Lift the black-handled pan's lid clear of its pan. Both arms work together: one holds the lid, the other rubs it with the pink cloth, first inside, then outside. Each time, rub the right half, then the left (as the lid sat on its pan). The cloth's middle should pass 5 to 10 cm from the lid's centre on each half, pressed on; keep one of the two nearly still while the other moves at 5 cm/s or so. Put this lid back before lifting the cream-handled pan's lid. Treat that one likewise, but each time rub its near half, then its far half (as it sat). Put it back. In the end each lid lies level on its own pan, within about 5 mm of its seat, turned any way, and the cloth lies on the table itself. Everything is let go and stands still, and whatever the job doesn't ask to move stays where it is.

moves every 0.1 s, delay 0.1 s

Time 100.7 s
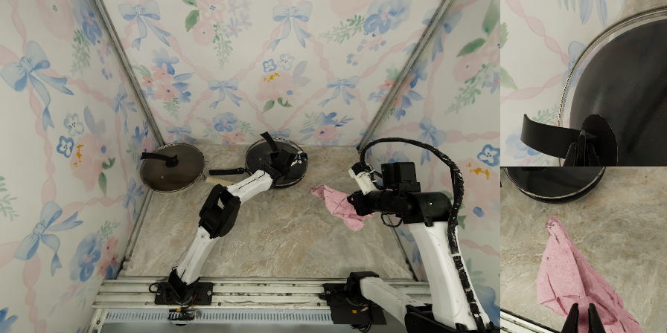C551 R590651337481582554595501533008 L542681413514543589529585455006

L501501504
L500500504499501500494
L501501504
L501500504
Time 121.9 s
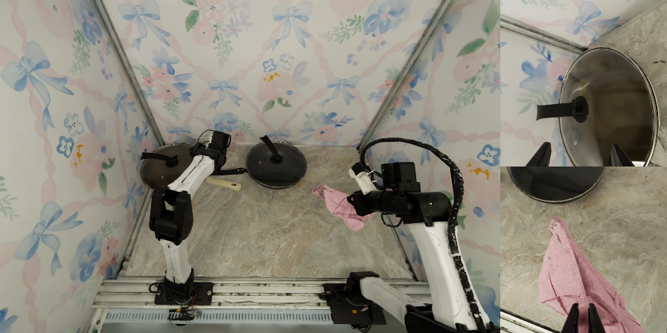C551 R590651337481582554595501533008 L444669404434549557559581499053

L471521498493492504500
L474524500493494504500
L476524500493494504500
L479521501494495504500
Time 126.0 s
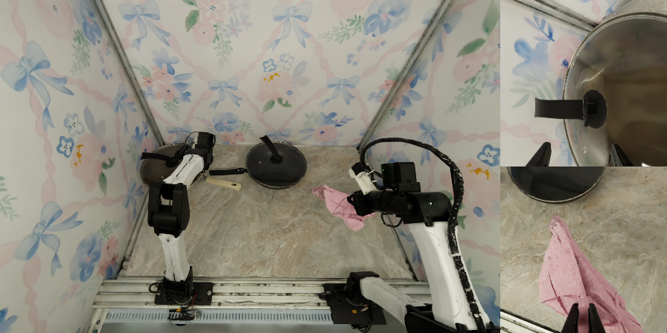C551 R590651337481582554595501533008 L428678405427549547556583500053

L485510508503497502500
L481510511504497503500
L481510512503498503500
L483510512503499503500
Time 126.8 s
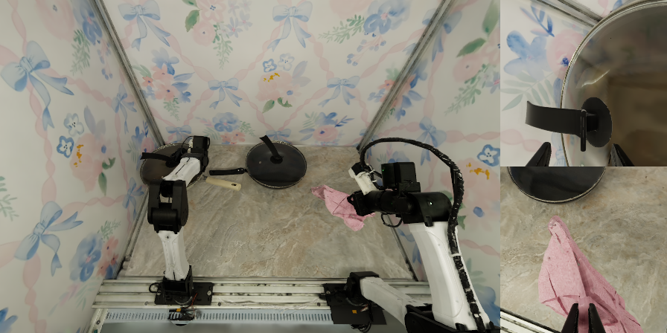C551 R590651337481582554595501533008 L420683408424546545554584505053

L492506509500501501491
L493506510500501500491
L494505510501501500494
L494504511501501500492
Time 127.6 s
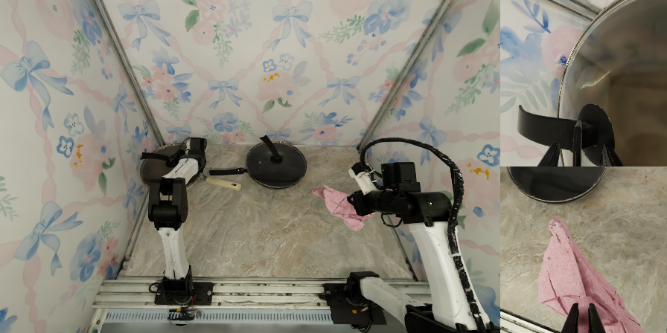C551 R590651337481582554595501533008 L416687409422546543552585504038

L500496510503502499500
L500496510503502499500
L500497509502502499500
L500496509502502499500
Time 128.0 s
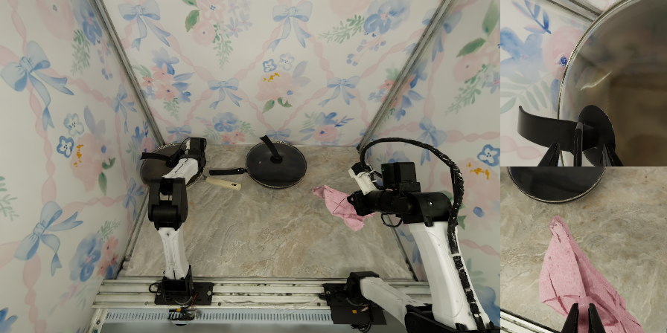C551 R590651337481582554595501533008 L416688410423546544553585505038

L500496506
L500497504
hold
hold
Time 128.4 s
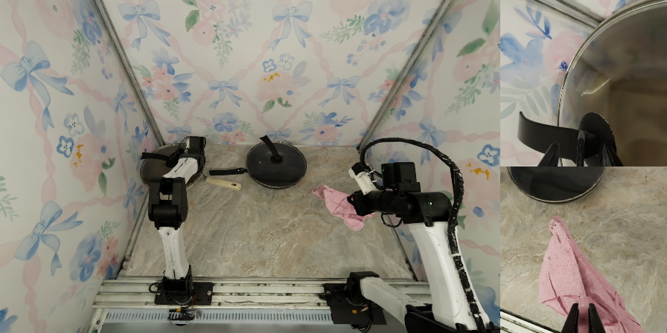C551 R590651337481582554595501533008 L416687412424546546553584505038

hold
hold
L500500499500500500461
L500501499500500500461
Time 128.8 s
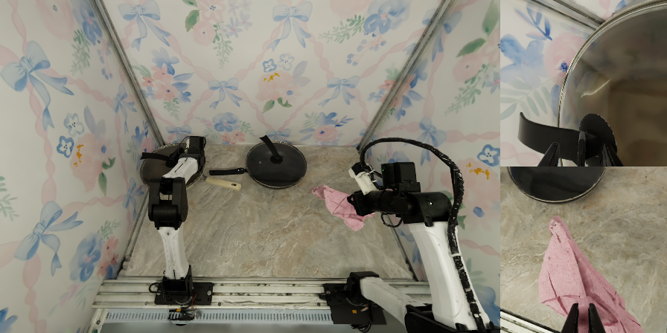C551 R590651337481582554595501533008 L416687412424545546553584505027

L500501499500500500484
L500500499500500500495
L500500499500500500495
L500500499500500500495
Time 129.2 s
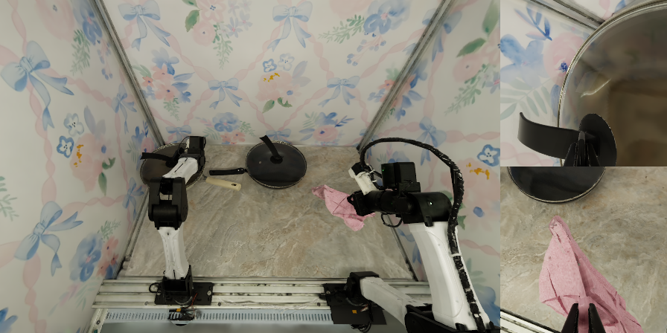C551 R590651337481582554595501533008 L416687412424546546554584505006

hold
hold
hold
hold
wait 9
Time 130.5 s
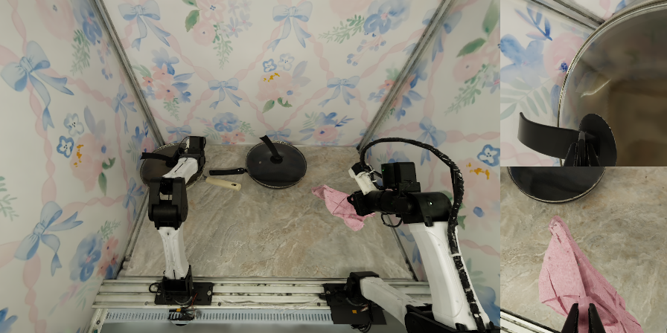C551 R590651337481582554595501533008 L416687412424545546554584506006

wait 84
L500496502
L500492504502500500495
L500486506503500500495
L500480508505500500495
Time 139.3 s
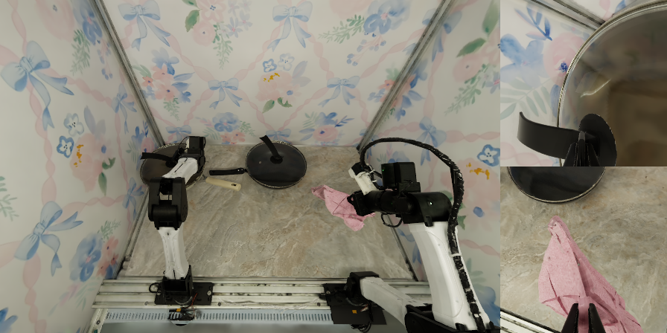C551 R590651337481582554595501533008 L416687412424546546554584506006

L500472508507500501495
L499463509511499501495
L499453507514500501495
L499443505516500501495
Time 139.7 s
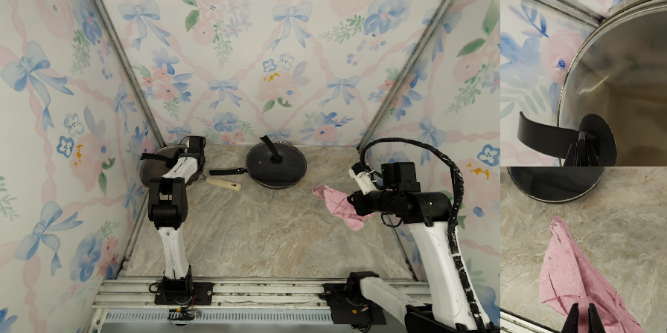C551 R590651337481582554595501533008 L416687411424548544554584502006

L499434503520499501495
L499426502523499501495
L497427505525497502495
L496428509526496503495
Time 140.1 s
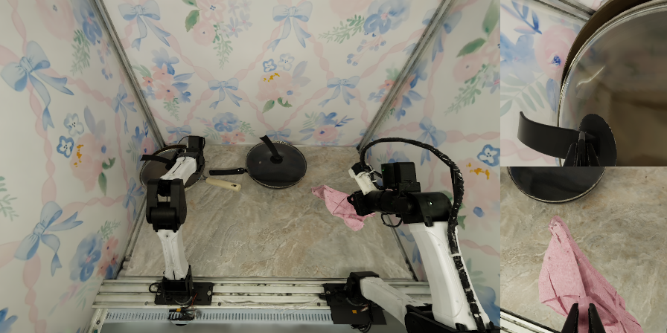C551 R590651337481582554595501533008 L417686407427553544556582495006

L495429514528496503495
L495426512529496503495
L495426512529495503495
L494425513529495504495
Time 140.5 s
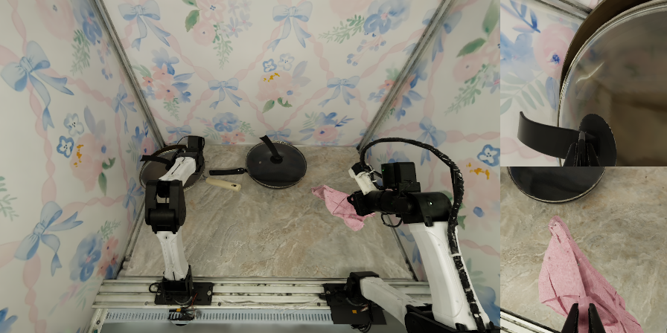C551 R590651337481582554595501533008 L418686406428554544557582494006

L494425515530495504495
L494426515530495504495
L494427515529495504495
L494427515529495504495
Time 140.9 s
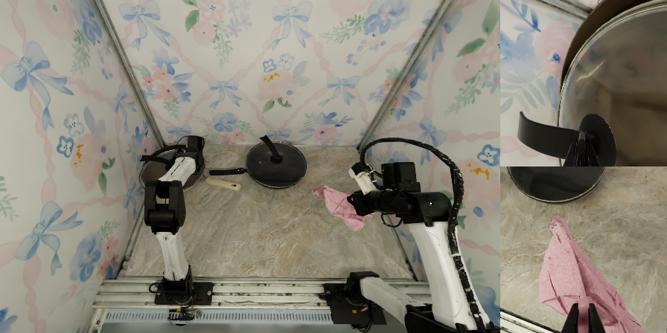C551 R590651337481582554595501533008 L418685406428553544557582494006

L494430516529495504495
L494433514528495504495
L494446514524495504495
L495461514520496503495
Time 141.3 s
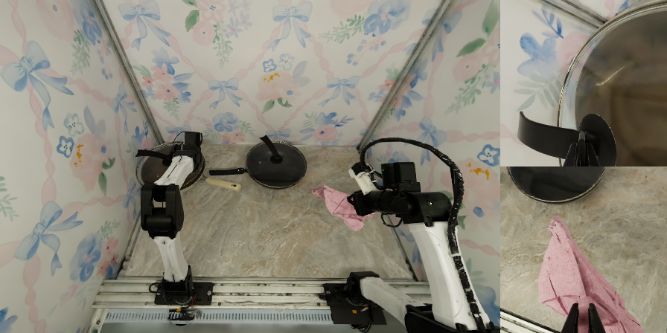C551 R590651337481582554595501533008 L417674406426547548556583504006

L497474514516497502495
L498482515513498501495
L499483515513499500495
L499483515513499500495
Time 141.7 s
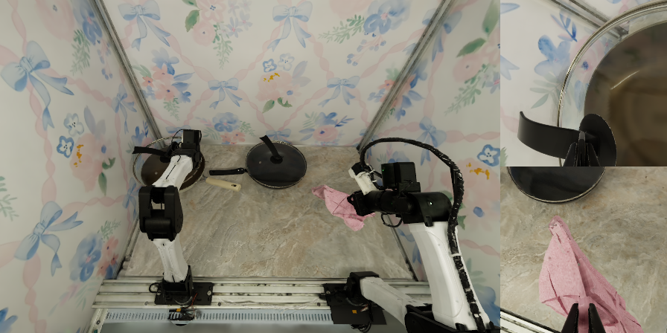C551 R590651337481582554595501533008 L416670406425544549555583508006

L499483515513499500495
L499485514512499500495
L499488512510499500495
L500493509508499500495
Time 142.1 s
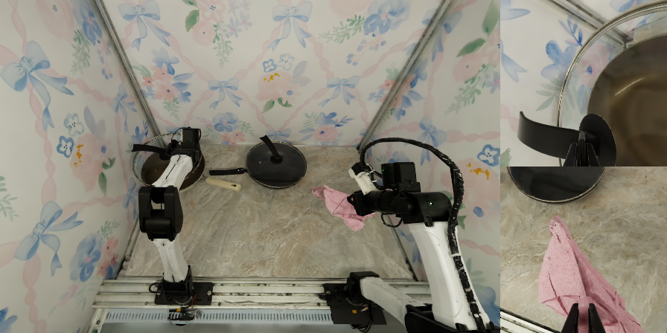C551 R590651337481582554595501533008 L416667407424541551554583514006

L501499507505500500495
L501503505
L501505504
L501507502
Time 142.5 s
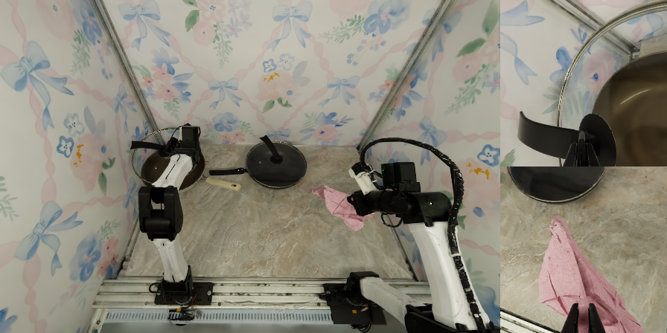C551 R590651337481582554595501533008 L416664409424537553554582520006

L501509501
L501509501
L501508501
L501506500
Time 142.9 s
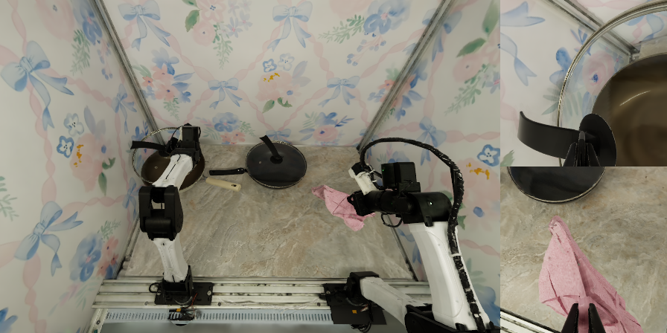C551 R590651337481582554595501533008 L416665410424537553554582520006

L501504499
L501503499
L500503499
L500503499
L501503499
L501503499
L501502499
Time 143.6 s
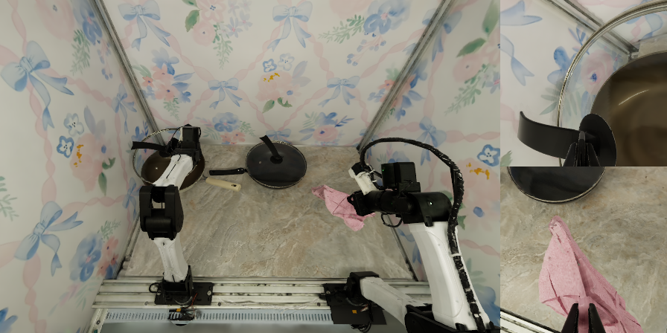C551 R590651337481582554595501533008 L416666410424537552553582519006

hold
hold
hold
hold
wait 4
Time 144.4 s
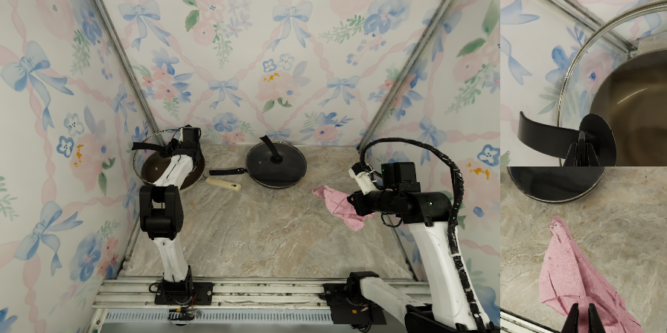C551 R590651337481582554595501533008 L416666409424538553554582519006

L504493497500501499495
L508488494501501498495
L516477490502503495495
L524466487504505492495
L527459487505505492495
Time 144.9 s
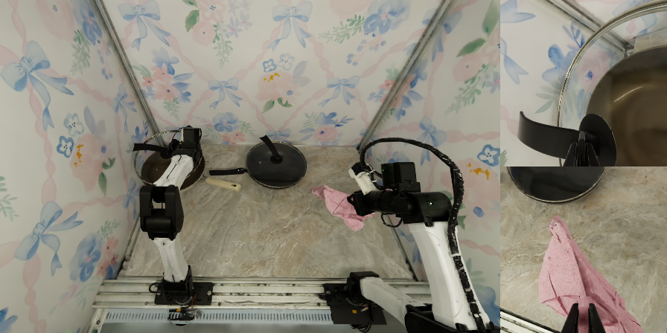C551 R590651337481582554595501533008 L418667409425541553556581517006

L530449486508506490495
L530443485509505488495
L530444481509505487495
L522455483507504490495
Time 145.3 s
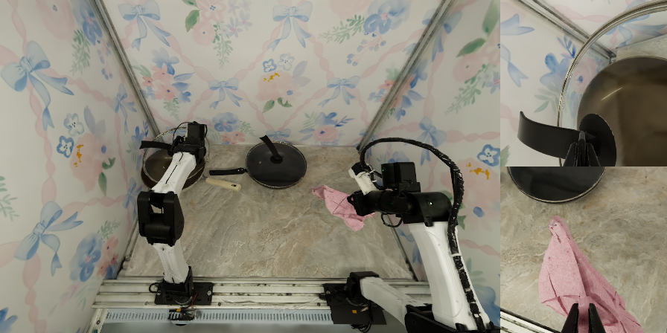C551 R590651337481582554595501533008 L428659406433545559564575515006

L522460479505504489495
L524464476503505487495
L529463474503506485495
L523466476504505487495
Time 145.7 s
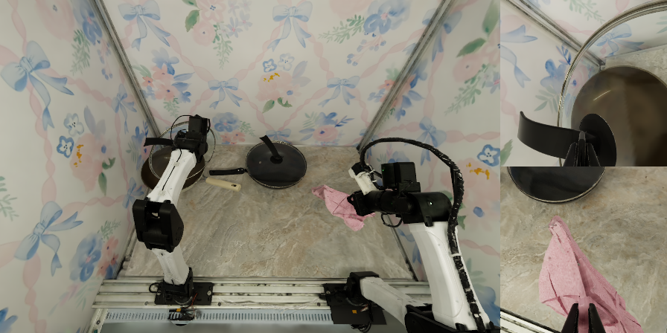C551 R590651337481582554595501533008 L435650402441550564573567514006

L525464473505505486495
L525464470504505485495
L528463467504505483495
L521469473503504486495
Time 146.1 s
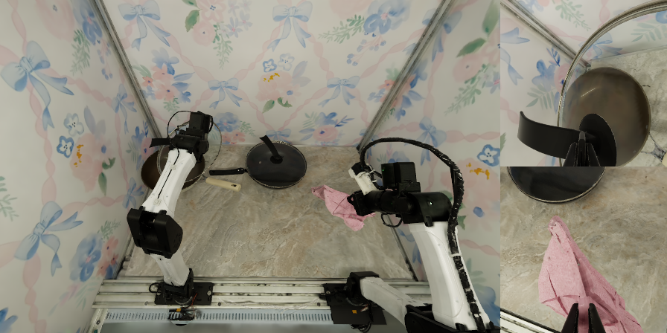C551 R590651337481582554595501533008 L444642395453556568582556511006

L522472470503504485495
L523474466502505483495
L525476464500505482495
L527475460500506479495
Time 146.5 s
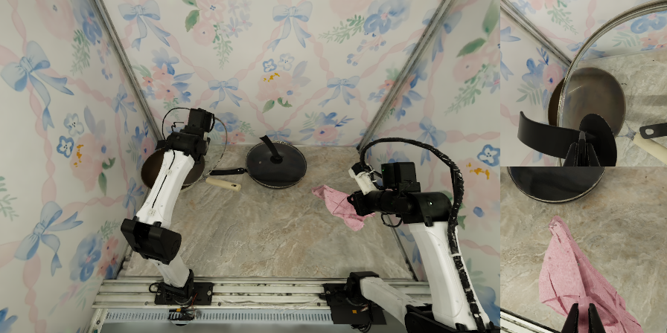C551 R590651337481582554595501533008 L451636388463561570589545507006

L530474458500506477495
L526479461500506478495
L528484459498506477495
L530488459496507475495
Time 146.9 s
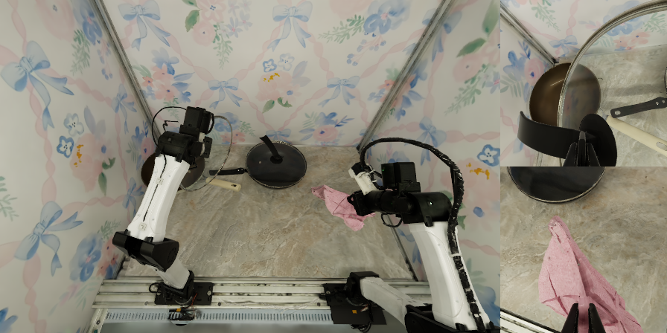C551 R590651337481582554595501533008 L458630379477566572595530503006

L525491468496505479495
L529493470496507477495
L532494471496507474495
L537496472495508471495
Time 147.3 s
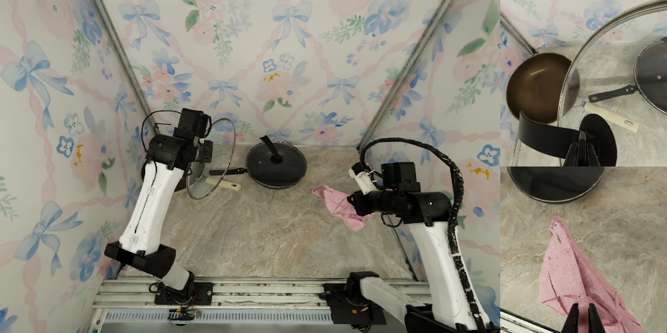C551 R590651337481582554595501533008 L464628370492571570599513499006

L541498474494509468495
L544503481493511467495
L546508487492511467495
L549510495492512467495
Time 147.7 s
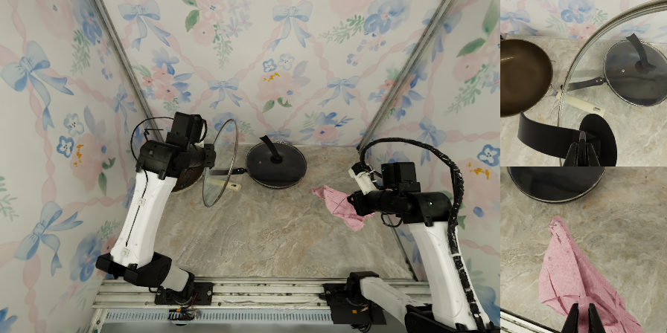C551 R590651337481582554595501533008 L472628362512573567599489494006

L551507503494512465495
R493499498499499501492 L552504508496513463495
R486499497499498502492 L550500510498513462495
R474494498498496504492 L548498509499513463495
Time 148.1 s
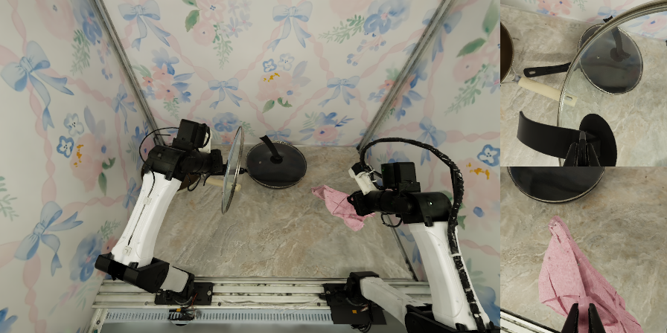C551 R590651337481582553594501533008 L481636362532575558594466492006

R465488500498495506492 L547494507500514463495
R468486502498496506492 L542488504502514467495
R469482503499498507492 L540486500502514469495
R468480504499498507492 L538485497502514470495
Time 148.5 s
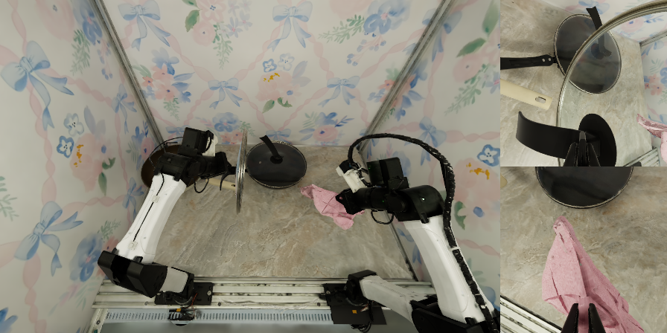C551 R579649337472582550591506541008 L489644365549568554584446491006

R463477505500497508492 L538486494501515469495
R473483504500499506492 L533483493501514473495
R473484503500499506492 L532483492500515473495
R470482504500499506492 L532484490500515473495
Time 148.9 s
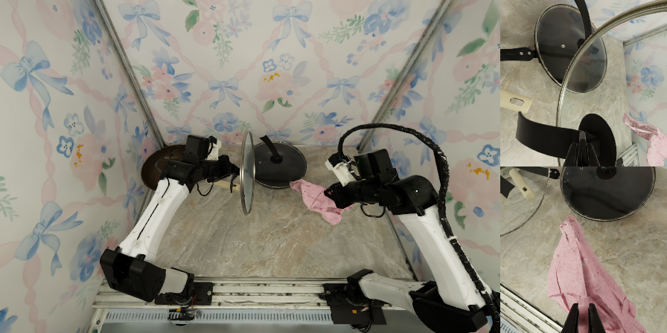C551 R568643338464580548588512546008 L494649366560561551575434491006

R462477506501497507492 L534488488499516471495
R472482505501499506492 L530485486499516474495
R472484504501499506492 L531485485498517474495
R468483503501499506492 L531484485499517473495
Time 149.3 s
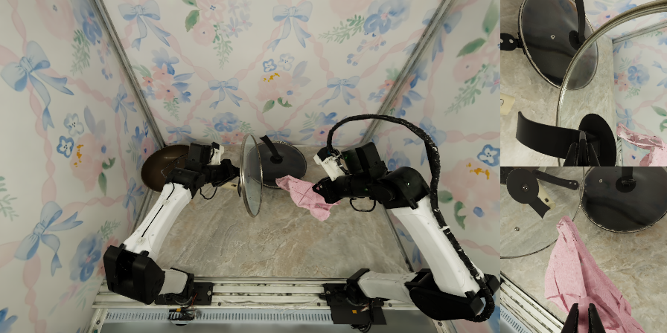C551 R557638339458578546585517550008 L498655366570554547564423493006

R459479503501497507492 L532487485499518471495
R468484504501498506492 L528484484499517475495
R469488502501499506492 L528485483498518475495
R466490499500499506492 L528485484499519474495
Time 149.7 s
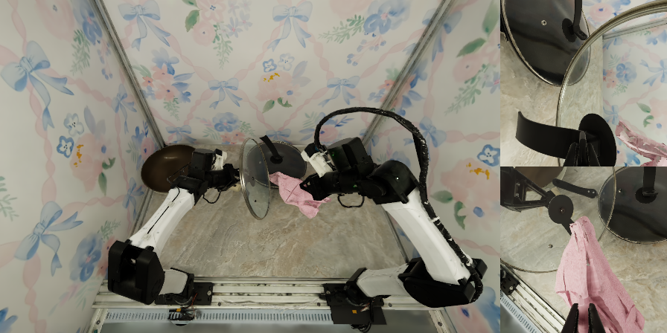C551 R546635339452576543581521554008 L502660366577546544553415496006

R456487497501497508492 L530491483498520472495
R465488500501499507492 L526490483498519476495
R468497498500500505492 L526497484496520475495
R468503494499500505492 L527502485496521474495
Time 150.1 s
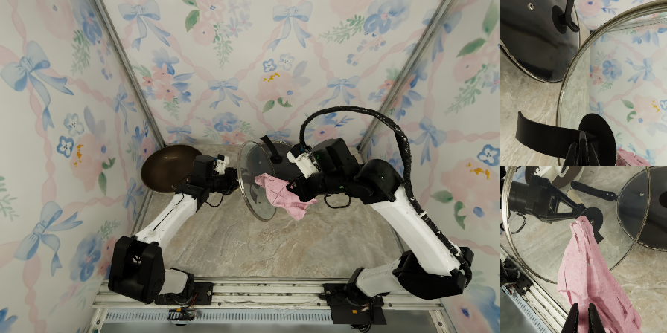C551 R535634337447575539578525558008 L506664365585535540539408498006

R467506493499499504492 L526505484496522475495
R472518492 L522507481496522476495
R478530493498501501492 L519503480498522477495
R482536491498502500492 L517499478500522478495
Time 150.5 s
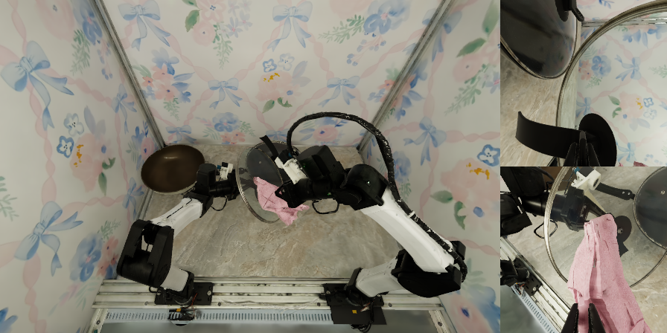C551 R527638333445575536576527560008 L509673366590524535524403504006

R488517495501502502492 L514491478502521482495
R492508497503502505492 L511488478504519486495
R495505498504502506492 L509487477504518489495
R497510496503502504492 L508491478504517491495
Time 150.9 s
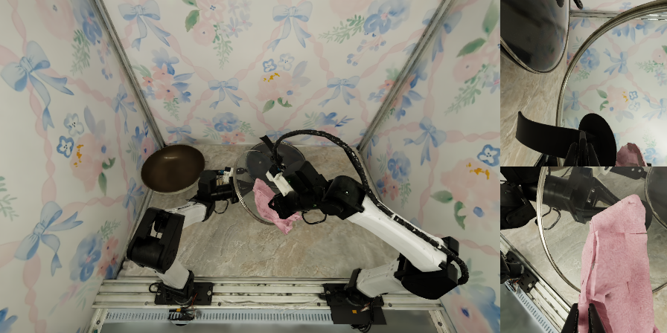C551 R523650330447578533576527559008 L512674365595511530510401503006

R496510496503501503492 L507498479501516493495
R495508498502501503492 L506502480499515494495
R496506498502501503492 L505503482498514495495
R497504499502501503492 L505501483499513496495
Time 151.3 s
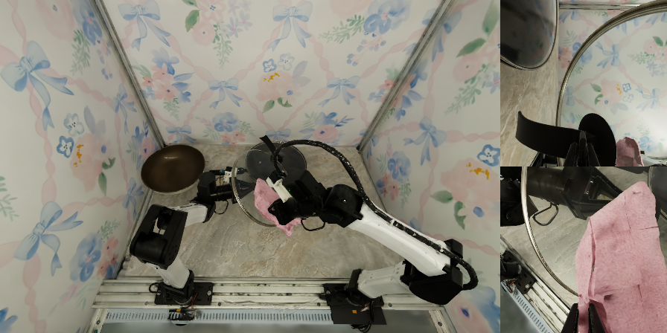C551 R523654328447578534577527559008 L512674363596506526506400501006

R498503498502501503492 L504501484499512497495
R498502498502501503492 L504502484499511498495
R498502498502501503492 L504503484498511498495
R498503498502501502492 L504504485498511499495
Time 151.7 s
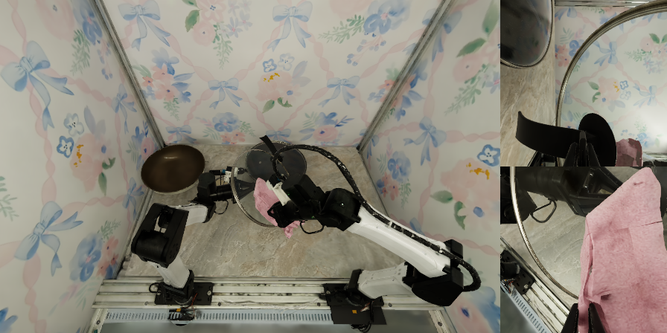C551 R523657327446577534576527558008 L513673363597504525504400500006

R499501499 L504504485498511499495
L503504486498510499495
R499498500 L503502488498508499495
R499498500 L502501491499506499495
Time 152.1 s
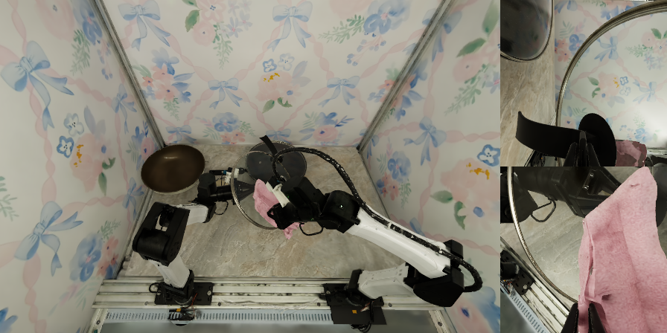C551 R523658327446577534577527558008 L513674361598503520503400501006

R499498500 L501501493499504500495
R499497500 L500502496
R499498501 L500503499
L500502501
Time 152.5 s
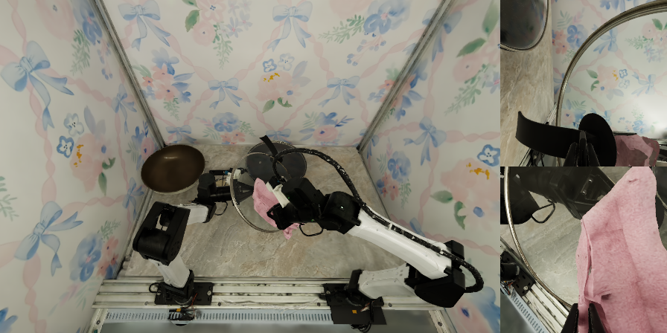C551 R522657327446576535577527558008 L514673359599502515502400500006

L500502502
L500502502
L499502502
L500502502
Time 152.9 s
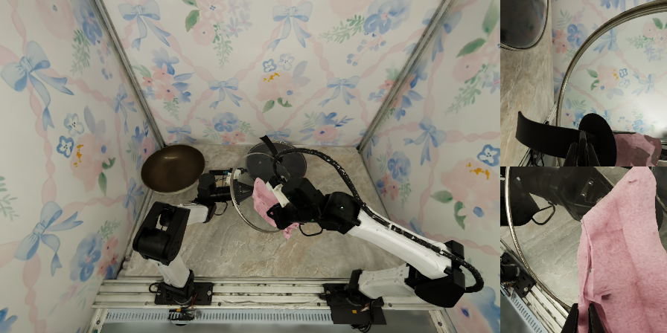C551 R522657327446576536577527558008 L514673359599503515502400501006

L500502502
hold
hold
hold
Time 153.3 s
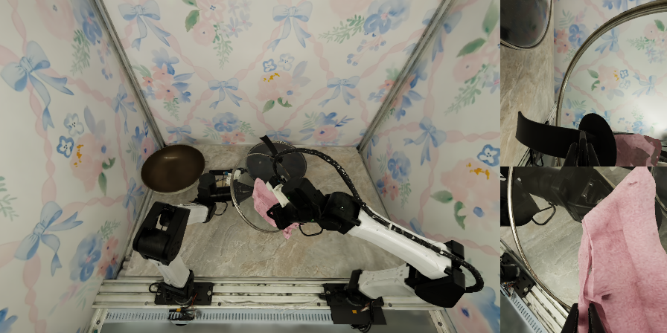C551 R522657327446576536577527558008 L514674359599503515503400503006

hold
hold
hold
hold
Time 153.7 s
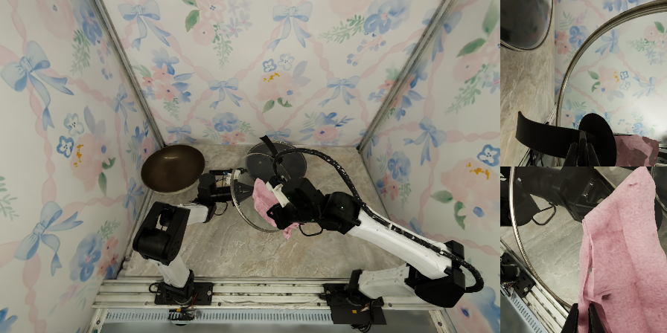C551 R522657327446576536577527558008 L514674359599504516503400503006

R499502500
R497505501
R497505501
R495506502
R494507502500500501492
R494507502
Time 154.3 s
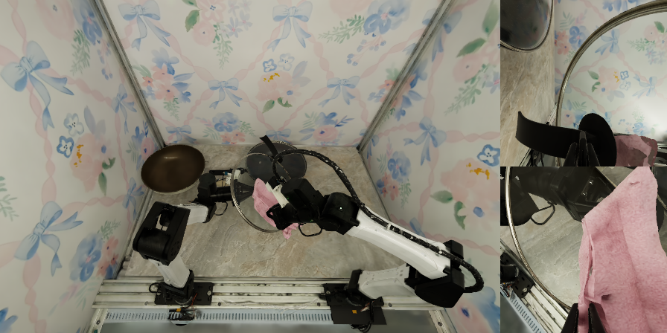C551 R522659327446576536577527558008 L514674359599504516503400502006

R493508502
R493507503
R493507502
R492509503499499501492
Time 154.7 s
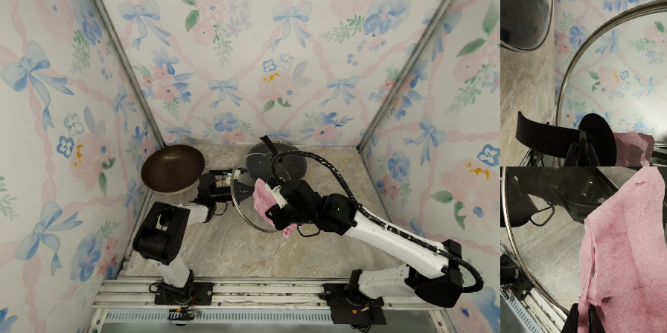C551 R521660328445575536576528558008 L514674359599504516503400502006

R492511503
R492511503
R492512503
R491513503
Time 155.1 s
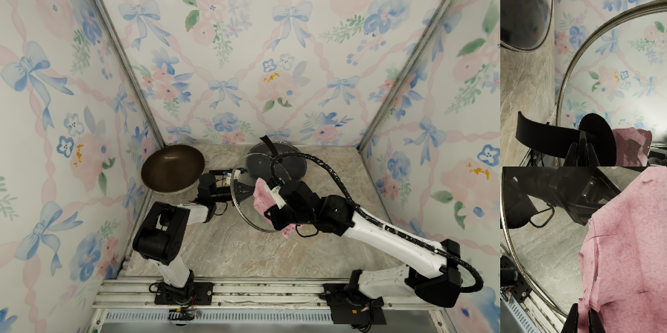C551 R520661328444574537576528558008 L514674359599504516503400502006

R491513502
R491515503
R490516503497499500492
R490517503
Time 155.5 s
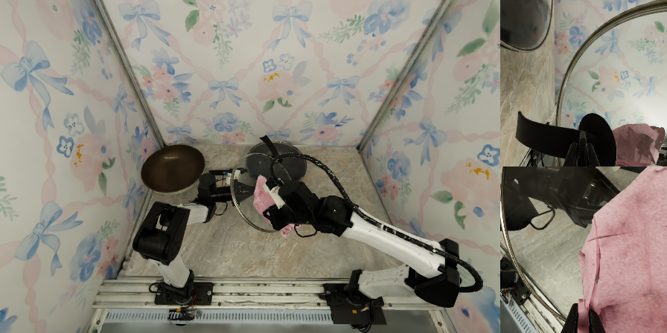C551 R519662329443573537576529558008 L514674359599504516503400502006

R490517503497499500492
R490516503
R490516503
R491515502497499499492
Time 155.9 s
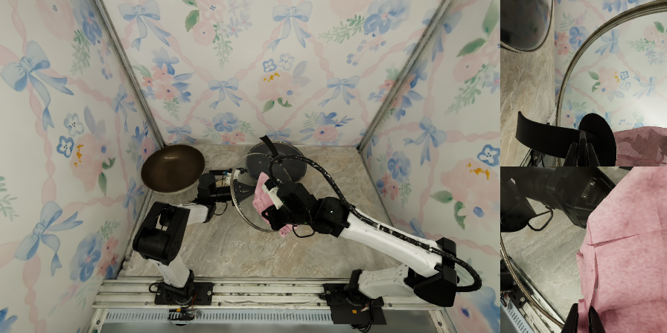C551 R518663330443573538576529558008 L513674360599504517503400502006

R492515501497499498492
R500500500500500500492
hold
hold
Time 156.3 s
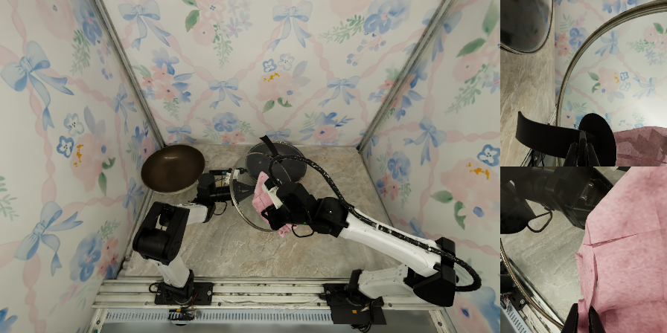C551 R518663330443572539576529558008 L513674360598504517503400502006

R499502499
R498504499
R498504499
R495502494
R491501489498499499492
